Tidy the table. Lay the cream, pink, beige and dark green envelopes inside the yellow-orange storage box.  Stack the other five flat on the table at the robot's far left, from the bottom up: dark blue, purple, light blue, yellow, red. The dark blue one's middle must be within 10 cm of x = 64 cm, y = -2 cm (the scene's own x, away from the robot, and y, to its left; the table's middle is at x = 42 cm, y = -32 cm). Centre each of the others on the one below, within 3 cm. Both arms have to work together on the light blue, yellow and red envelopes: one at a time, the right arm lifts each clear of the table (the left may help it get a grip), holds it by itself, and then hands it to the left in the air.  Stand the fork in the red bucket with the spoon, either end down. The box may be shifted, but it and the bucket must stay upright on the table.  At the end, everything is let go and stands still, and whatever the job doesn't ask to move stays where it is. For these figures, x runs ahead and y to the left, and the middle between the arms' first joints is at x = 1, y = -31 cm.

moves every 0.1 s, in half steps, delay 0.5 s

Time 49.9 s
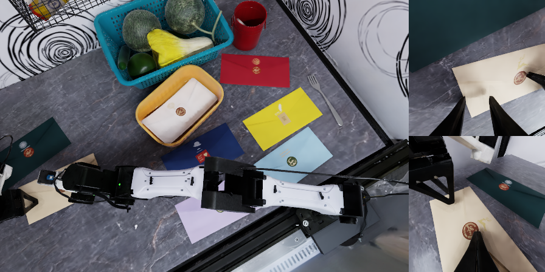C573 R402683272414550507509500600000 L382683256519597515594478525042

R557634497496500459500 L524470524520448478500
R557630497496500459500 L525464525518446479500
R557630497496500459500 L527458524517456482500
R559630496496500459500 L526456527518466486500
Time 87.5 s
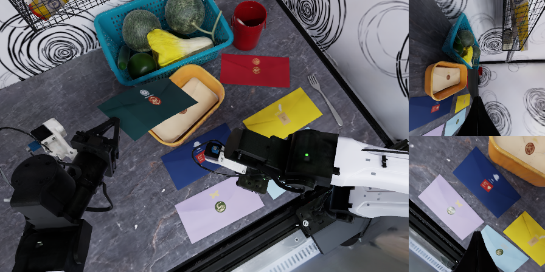C573 R519657276469595509529500596000 L457622294523533591524407528002

L517556523486500512498
L530588539482500517498
L537604548479500520498
L532610548478498523498
L525604548478496527498
L513592538476494531498
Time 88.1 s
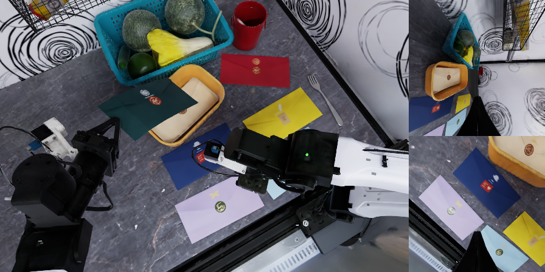C573 R518657276469595509529500596000 L457623295523535591525408529002

L509586529471494536498
L506588520466494538498
L506596511460496539498
L505596504461496534498
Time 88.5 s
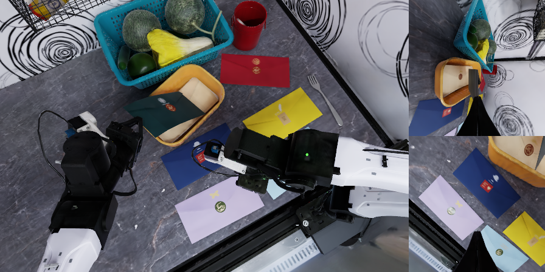C573 R518657276469595509529500596000 L464642302521550584534416541002

L504588500465496528498
L496560488460494532540
L489532483454494540540
L482512475449496545540
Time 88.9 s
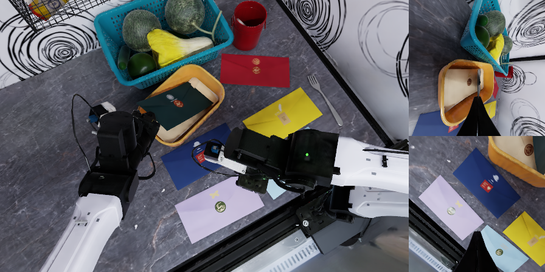C573 R518657276469595509529500596000 L468652309513559579545425549002

L477516460444496548540
L469538442436496550540
L464552431431494553527
L464556428431496553510
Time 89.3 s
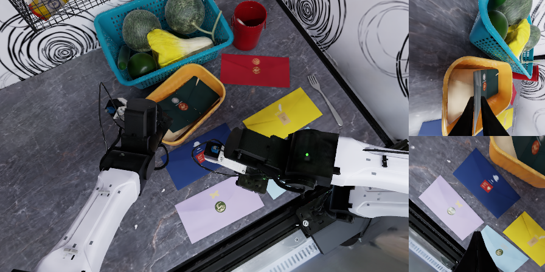C573 R518657276469594509529500596000 L471663314503573568556442560027

L463552427432496552500
L465554430446496540500
L466556436459496529500
L469572442470496520500
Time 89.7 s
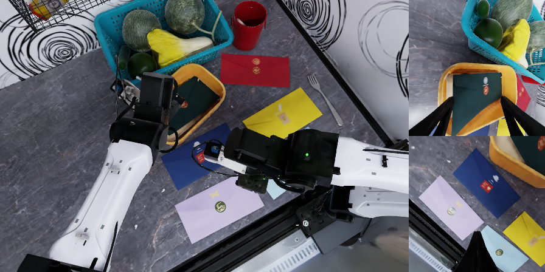C573 R518657276469594510529500596000 L472658317488582556564463568086

L474584455479496516500
L478590462481498512500
L482584471485498510500
L484562479489498510500
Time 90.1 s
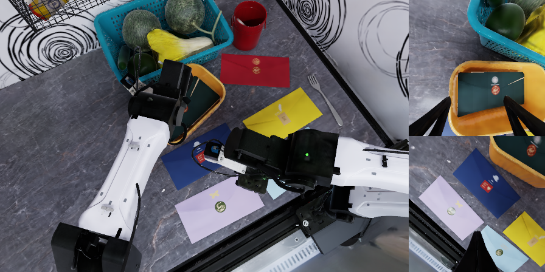C573 R518657276469594510529500596000 L471663315473589538568490573092

L487548480491498509500
L485530476491496509500
L484518474489496508500
L482492471487496509500
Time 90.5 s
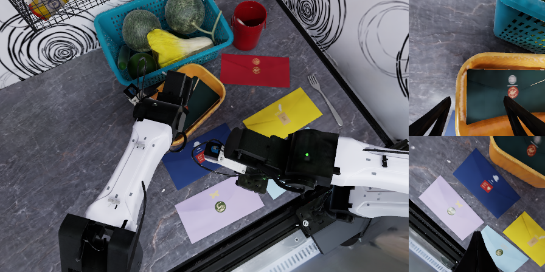C573 R518657276469594510529500596000 L469672311469590531568497574092

L484466470487496509500
L482430471489496508500
L481406469489496508500
L481428465487496509500
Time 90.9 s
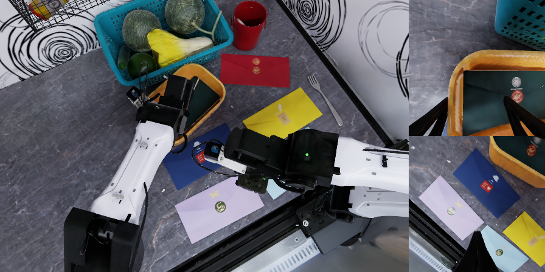C573 R518657276469594510529500596000 L469675312469590532568497573092

L481458460487496509500
L480488454484496508500
L479496457484496508500
L482494462487496509500
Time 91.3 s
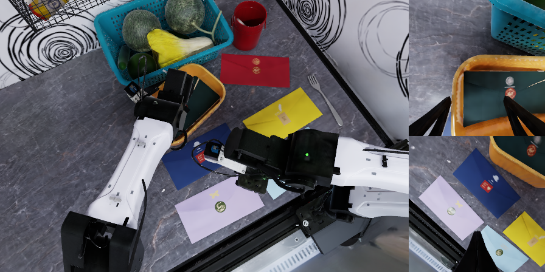C573 R518657276469594510529500596000 L469669313469589533568496573092

L484494465489496508500
L486492473492498506500
L490492481496498505500
L493492488
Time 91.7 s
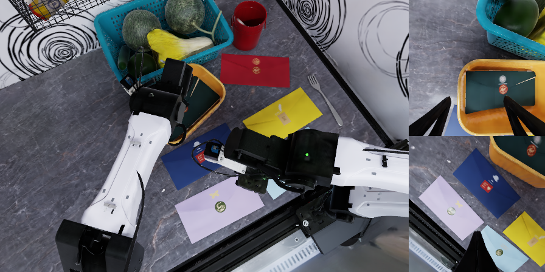C573 R518657276469594510529500596000 L469662313469590532568497573092

L497494495
hold
hold
hold
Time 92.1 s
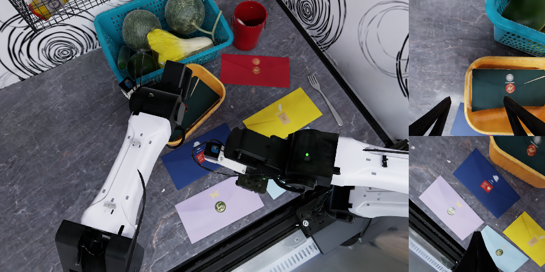C573 R518657276469594510529500596000 L468663309466590527568503574092

L501504502
hold
hold
hold
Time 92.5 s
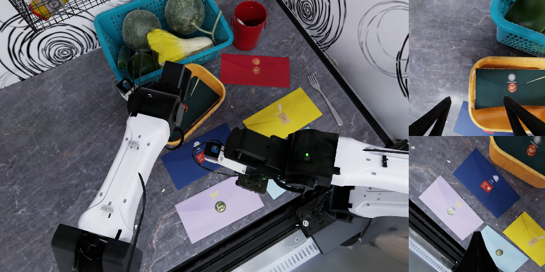C573 R518657276469594510529500596000 L467661308465590527567504574092

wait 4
R502498508500492496540 L499488494498504496460
R504496516500486491540 L496474484497508495460
R511492533501470481530 L492454464495514487468
R522492541501456472505 L490436447491522480489
R530492548502444465500 L482444428490530472494
R537494548501434459500 L474464417487536466500
R542506546500430457500 L473514401482544462500
R543518543499428455500 L481546404482550457500
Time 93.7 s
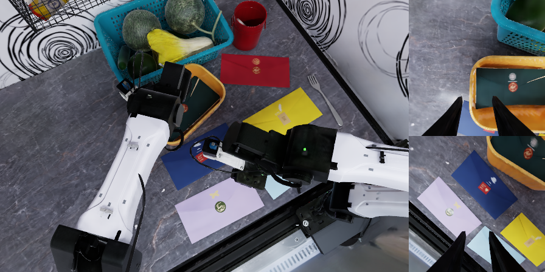C573 R517656279469595510527499596040 L467661307466590527568504573051

R547546541499430455500 L488574405483556455500
R547566541499432455500 L493584411487558450500
R543586538499440460500 L497578422493556452500
R537596535499446464500 L499566435496552454500
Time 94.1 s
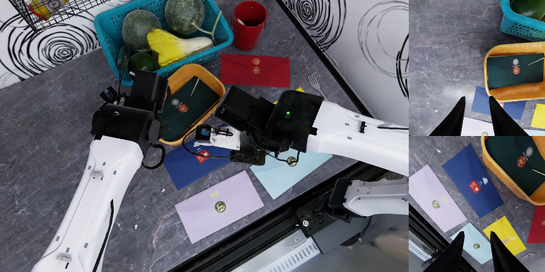C573 R518654290480598507506494600044 L462652294480595525576499565043

R527584526499456473500 L505542459503544462500
R525576518500466479500 L509526475506536468500
R522546507500478487500 L512508493508526477500
R520526499499486489500 L513498502509516482500
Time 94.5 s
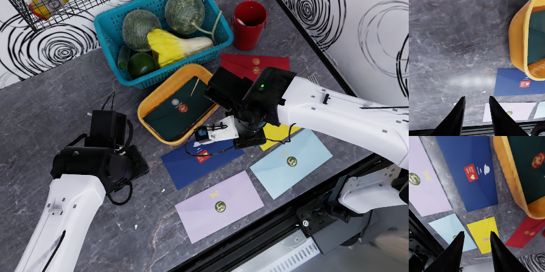C573 R521661299497600504475496597044 L455664273503599512587492549043

R519514492497492490500 L512494505507510487500
R521514489497494490500 L509494504505506488500
R522514486494496489500 L508494502503502489500
R524514485494496489500 L507494501502502490500
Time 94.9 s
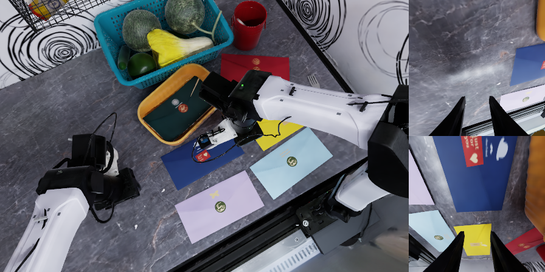C573 R523672304507600505457499590044 L453673264519598505592480534043

R522512486494498489500 L505494502501500493500
R519510488495498491500 L504496500
R513504491497498495500 L503498501
R510502493
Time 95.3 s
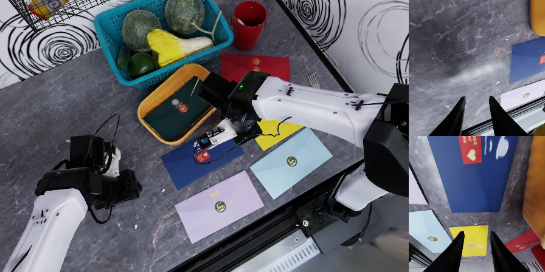C573 R522673305507600507454497589044 L454673264522597507593477529043

R504498495
R501496497
R497496499
R498496501
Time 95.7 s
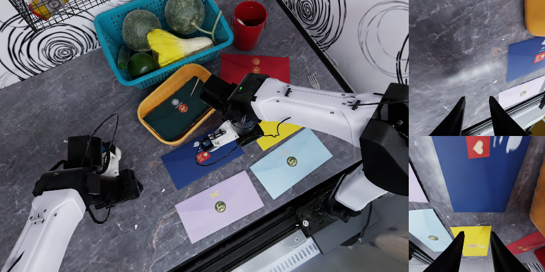C573 R524675304510599506453500588044 L454673264526596507592473528043

R498496501
R498496501
R498496501
R498496501
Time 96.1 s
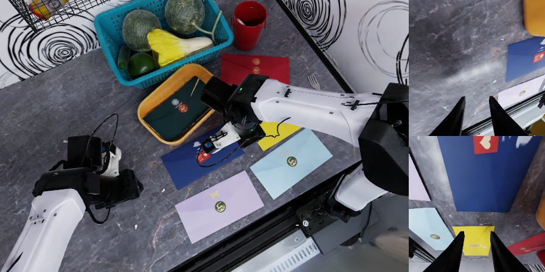C573 R526676304512599505452501588044 L455673264526596507592473528043

R498496501
R498496501
R498496501
R498496501
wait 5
R502518499500504500500
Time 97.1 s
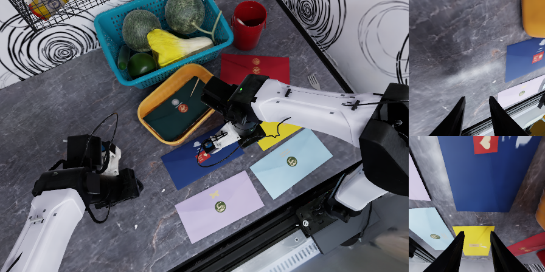C573 R526675304512599505452501588044 L454672264526596508592473528043

R507536496
R505548497
R500550500
R490544507
R492546506
R495548503
R497548499497504499500
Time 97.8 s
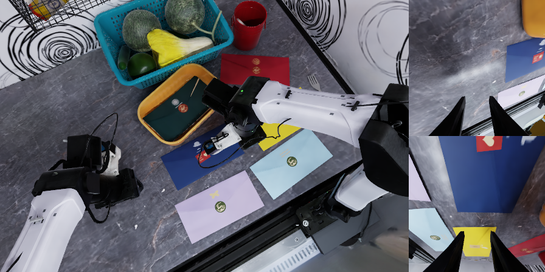C573 R526676303512599505452501588044 L454672265526596508592473528043

R497538499
R496528502
R498522501
R498520501
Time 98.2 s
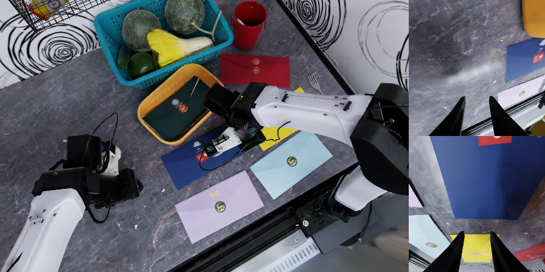C573 R527682303511599505453500588044 L454672265526596508592473528043

R499520498
R501520497
R501516497
R501516497
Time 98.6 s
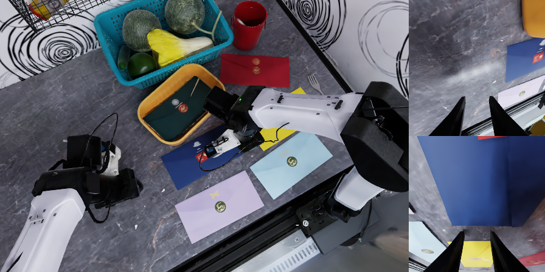C573 R527684303511599505453500588044 L454672265526596508592473528043

R502516499
R501516497
R496512493
R490508489
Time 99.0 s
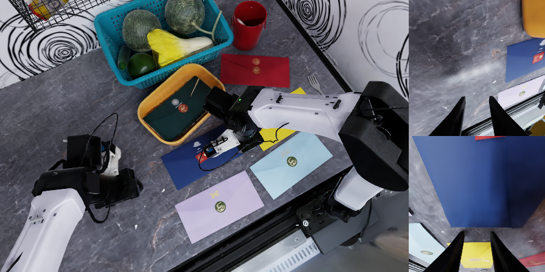C573 R526685303511599505453500588044 L454672265526596508592473528043

R476508481
R462508475
R450508465
R446508463
R446508463
R445508464494504501500
R444510462494504501500
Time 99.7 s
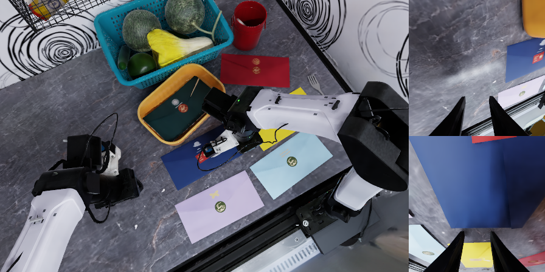C573 R525685303512599506454500589044 L454672265526596508592473528043

R443510460494504501500
R444510459494502501500
R444510459494502501500
R444510459494504501500
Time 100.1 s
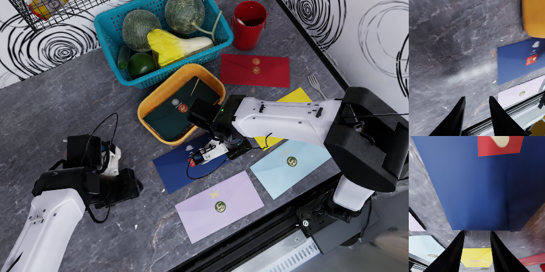C573 R519685299513599507453500588044 L454672265526596508592473528043

R446510458494504501500
R462500470495504503500
R476492481
R494470494
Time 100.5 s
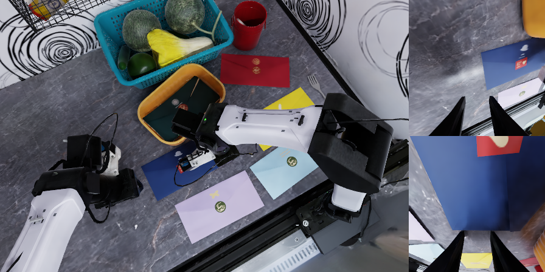C573 R510685294513599507453500588044 L454672264526596508592473528043

R505450502
R506450490498504508460
R502456478497508515460
R500460457497516529478
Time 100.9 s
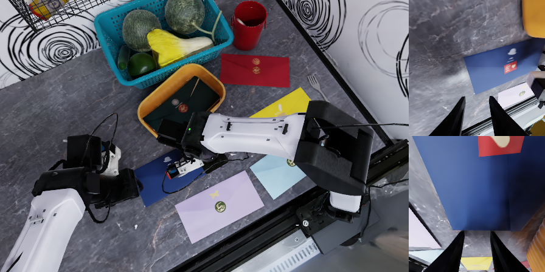C573 R504685290512599507453500588044 L454672264526596508592473528043

R497470438496522539500
R487474423493528551500
R469470419493532563500
R453470432491536568500
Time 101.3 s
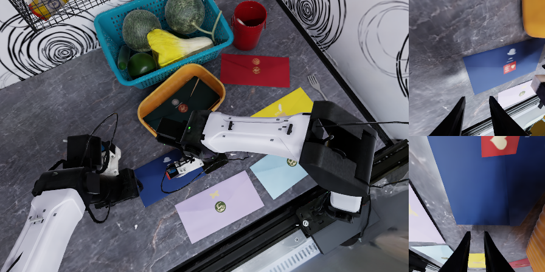C573 R504682289512599505455501589011 L454672264526596508592473528043

R440470446493540572500
R427474464491540573500
R418474478492540574500
R406474498490540575500
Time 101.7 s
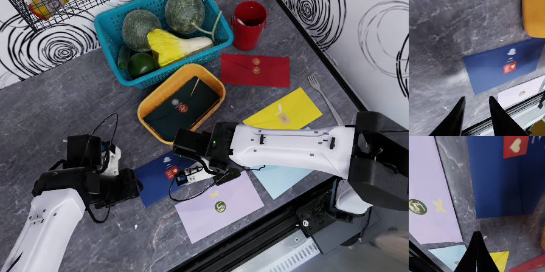C573 R509678280498600504464496593000 L454672264526596508592473528043

R396470510492540579500
R384466530493540581500
R376464543494538582500
R376464552496536577500
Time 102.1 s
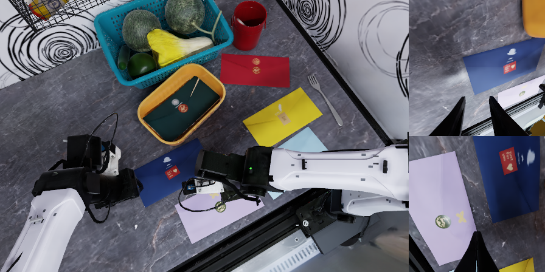C573 R508678271473596504482491598000 L454672264526596508592473528043

R385466556498534573500
R403458551500528564500
R419450543500522556500
R438448533503516544500
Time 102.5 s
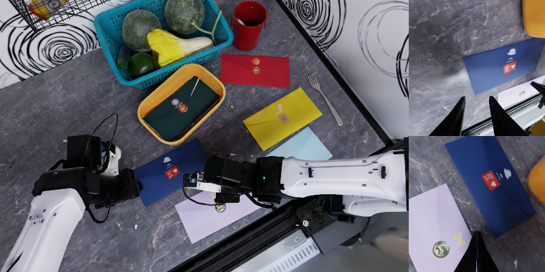C573 R499680272448585508504493600000 L454672264526596508592473528043

R456452523503510532500
R470462516503506523500
R480472513502506517500
R481476512503504514500
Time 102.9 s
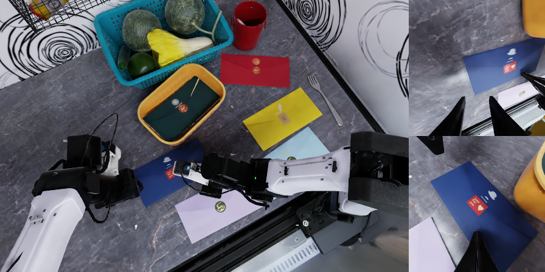C573 R488683277431571515519498598000 L454672264526596508592473528043

R483478511503504514500
R487480509504504512500
R490486507502502508500
R496494505
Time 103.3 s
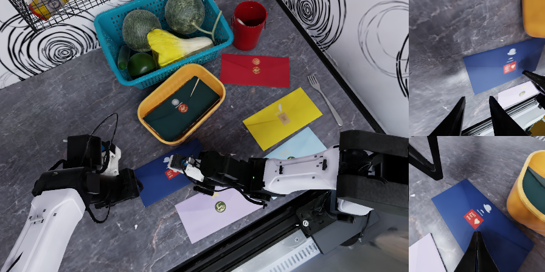C573 R484679279425564517523501597000 L454672264526596508592473528043

hold
hold
hold
R501502497
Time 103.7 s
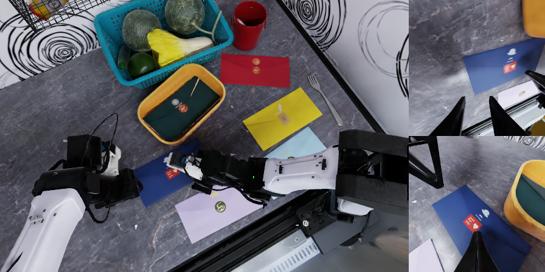C573 R482677280422560519524501597000 L454672264526596508592473528043

hold
hold
hold
hold
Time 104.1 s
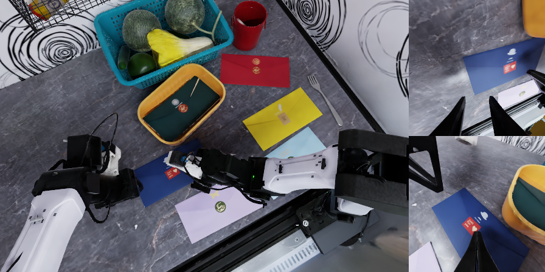C573 R481676281421558520525501597000 L454672264526596508592473528043

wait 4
R491516500 L498516501500502500500
R480530504 L497534504500504500500
R480526504 L498544501
R475500504503500505500 L497548499
R478486505503500510500 L498544496
R481496503503500510500 L498540496
R482500505502500508500 L497534495501504502500
R486500503502500508500 L497530490
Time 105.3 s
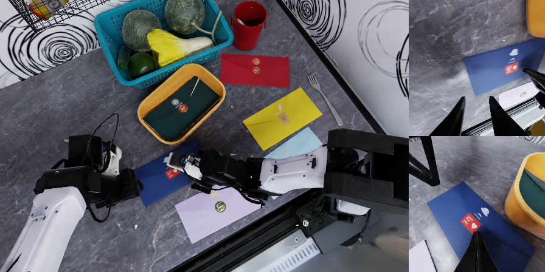C573 R482682281424562519525501597000 L454674265526596507592473528043

R516538496499500489500 L498522492
R542578489494500472500 L499516494
R545576490494500472500 L503512496
R546574489493500470500 L505510497
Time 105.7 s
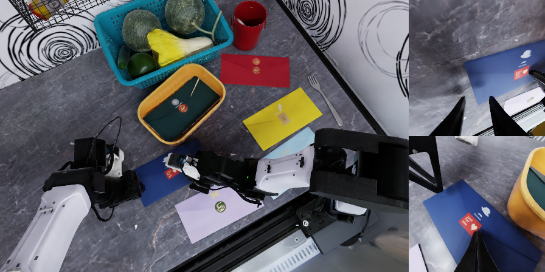C573 R481683281423561519525501597000 L454680264526596506592473528043

R546572489493500470500 L512510501
R548572488493500470500 L518510504499502503500
R548572488493500470500 L524510507
R548572488492500468500 L529510512
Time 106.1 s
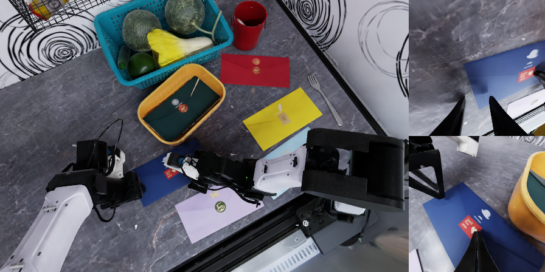C573 R479683281421558520525501597000 L454682264526596506592474528043

R549572490492500468500 L533510514
R549572490492500468500 L534510514
R548572488492500468500 L528510524507498501500
R548572488494500467500 L522510533515496503500
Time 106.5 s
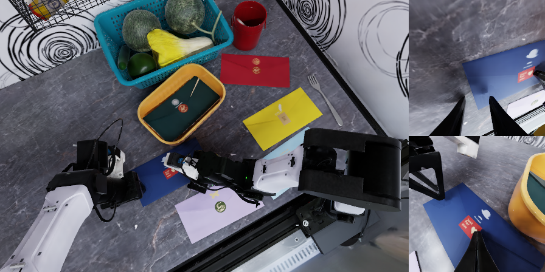C573 R479683281420557520525501597000 L454683264525597506592474528043

R548572488494500467500 L522508529532492506500
R548572488494500467500 L523506526549492511500
R549572490492500468500 L526502527565490511500
R549572490492500468500 L527498529568488509500
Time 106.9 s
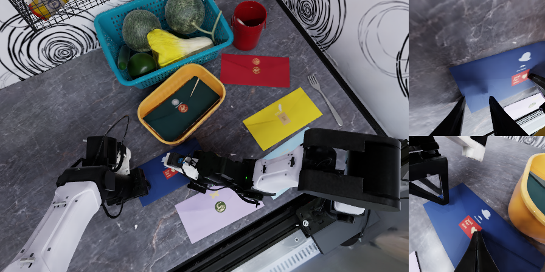C573 R479683282420557520525501597000 L457683266524597506593475528043

R548572488492500468500 L527494524563480503500
R548572488492500468500 L525490518557474497500
R548572488492500468500 L525482525545462490500
R548572488494500467500 L525472530532452483500
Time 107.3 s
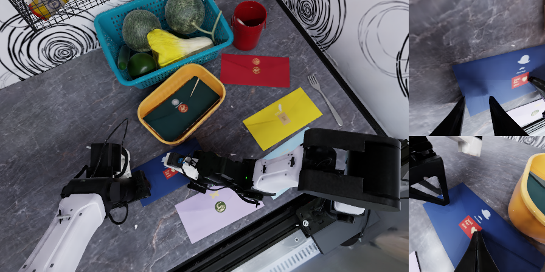C573 R479683282420557520525501597000 L457683266517597518593478531043

R548572488494500467500 L525466530525450478500
R548572488492500468500 L526458527524450476500
R549572490492500468500 L530452527525460478500
R548572488492500468500 L534448525525468480500
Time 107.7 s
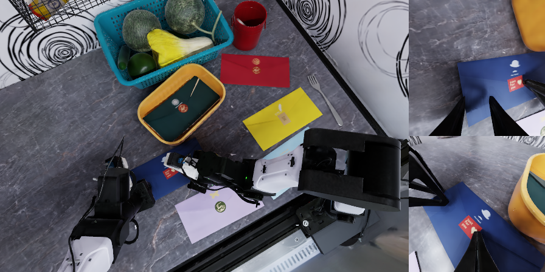C573 R479683282420557520525501597000 L458683266507590543591477533043

R548572488492500468500 L541448526525488482500
R549572485492500468500 L545450526521504484500
R550572487492500468500 L540452520518522486500
R550572487492500468500 L533452514516534487500
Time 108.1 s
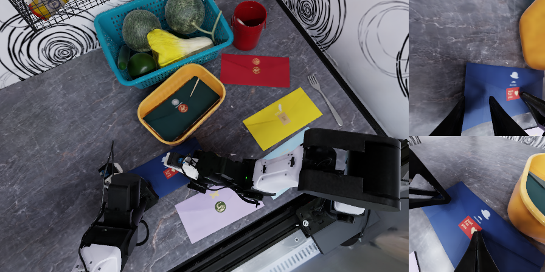C573 R479683282421557520525501597000 L458682268496586550578472555043

R548572488492500468500 L522452511514538488500
R548572488492500468500 L507458505511536490500
R548572488492500468500 L491474496511528494460
R550572487492500468500 L478486489510520497460
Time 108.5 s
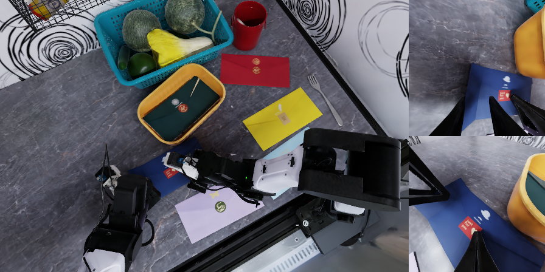C573 R479683282421557521526500597000 L460679268493584554572467561043

R550572487492500468500 L488486490511516499479
R550572487492500468500 L493486495509508500500
R525526496498500483500 L496482497506506503500
R501480502501500497500 L496480497506506503500
